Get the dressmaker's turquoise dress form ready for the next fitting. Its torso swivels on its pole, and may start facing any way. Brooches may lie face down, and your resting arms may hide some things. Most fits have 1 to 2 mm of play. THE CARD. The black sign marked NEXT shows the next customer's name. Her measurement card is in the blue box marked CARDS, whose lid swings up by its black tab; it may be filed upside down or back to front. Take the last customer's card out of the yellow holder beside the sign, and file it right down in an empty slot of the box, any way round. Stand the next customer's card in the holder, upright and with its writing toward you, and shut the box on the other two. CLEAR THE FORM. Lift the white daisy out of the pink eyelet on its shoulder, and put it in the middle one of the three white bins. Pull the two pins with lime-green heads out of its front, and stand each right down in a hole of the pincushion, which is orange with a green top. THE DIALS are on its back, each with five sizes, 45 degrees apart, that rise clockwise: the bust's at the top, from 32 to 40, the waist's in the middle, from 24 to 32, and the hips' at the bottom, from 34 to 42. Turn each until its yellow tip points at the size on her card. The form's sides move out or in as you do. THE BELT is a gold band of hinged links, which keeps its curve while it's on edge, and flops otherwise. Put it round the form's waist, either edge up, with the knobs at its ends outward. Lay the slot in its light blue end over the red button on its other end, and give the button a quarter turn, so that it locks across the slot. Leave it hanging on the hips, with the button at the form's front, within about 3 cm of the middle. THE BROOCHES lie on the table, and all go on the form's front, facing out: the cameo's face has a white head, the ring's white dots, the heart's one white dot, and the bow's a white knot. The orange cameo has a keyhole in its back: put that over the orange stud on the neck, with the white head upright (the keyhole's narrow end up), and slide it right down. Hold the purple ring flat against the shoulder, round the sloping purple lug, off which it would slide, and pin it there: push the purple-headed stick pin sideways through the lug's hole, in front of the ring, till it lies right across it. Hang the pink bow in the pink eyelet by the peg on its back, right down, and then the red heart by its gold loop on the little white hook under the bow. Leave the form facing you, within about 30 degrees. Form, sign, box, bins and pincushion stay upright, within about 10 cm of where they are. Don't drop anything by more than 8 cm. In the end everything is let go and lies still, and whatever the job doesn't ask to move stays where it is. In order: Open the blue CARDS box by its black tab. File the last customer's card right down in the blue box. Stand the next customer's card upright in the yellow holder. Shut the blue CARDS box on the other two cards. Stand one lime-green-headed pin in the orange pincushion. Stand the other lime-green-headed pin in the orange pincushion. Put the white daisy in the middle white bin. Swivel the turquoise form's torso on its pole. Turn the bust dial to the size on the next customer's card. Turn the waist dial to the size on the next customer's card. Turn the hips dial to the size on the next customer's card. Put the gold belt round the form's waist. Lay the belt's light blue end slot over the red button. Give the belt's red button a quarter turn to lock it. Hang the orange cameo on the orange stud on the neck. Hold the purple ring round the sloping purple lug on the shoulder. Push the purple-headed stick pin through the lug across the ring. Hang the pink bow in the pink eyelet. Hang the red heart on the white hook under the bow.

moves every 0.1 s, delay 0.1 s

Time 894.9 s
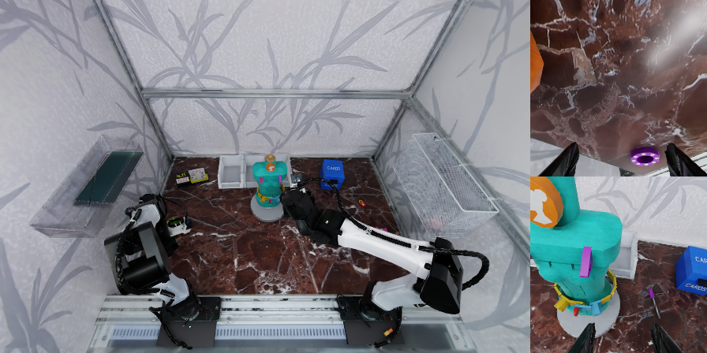C551 R529665366490549587599494514044 L404715332487598488565499424066

R526524509483494499500
R523523512484493499500
R522523516484493498500
R517524521484492498500
R512525524484491498500
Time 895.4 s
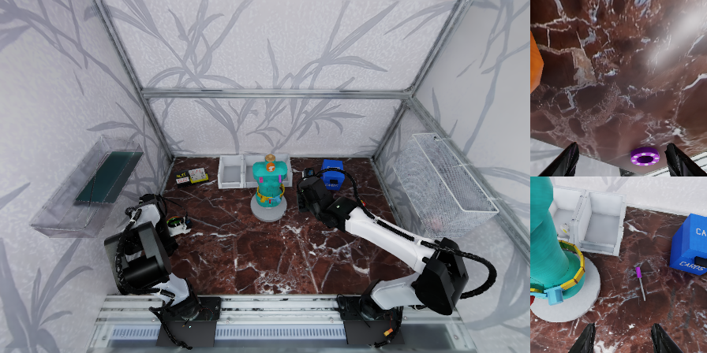C551 R543678373491568573599495516044 L404715332487598488565499424066

R510521526485491498500
R504509517491492500500
R503509519491492500500
R504511522490493499500
R505516531488493498500
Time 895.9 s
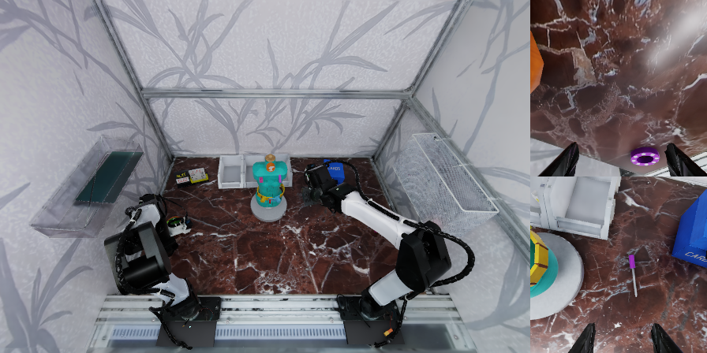C551 R547687382489580559597497522044 L404715332487598488565499424066

R506512522491495499500
R504513519490494499500
R503514521489494499500
R502518530488494498500
R504515520490495498500
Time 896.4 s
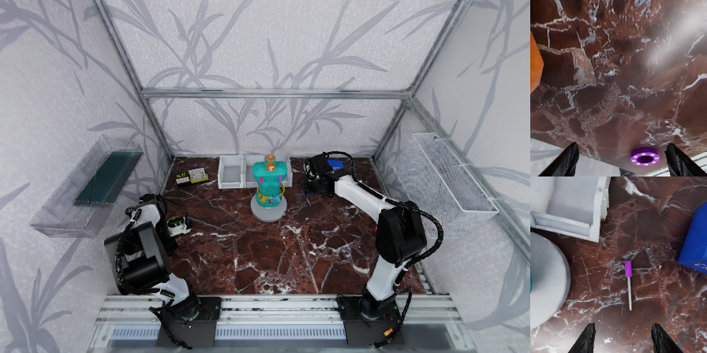C551 R550695394489588547597498525044 L404715332487598488565499424066

R504518516489495498500
R501516514489495498500
R498516520490495499500
R501518515490496498500
R502512505492497499500
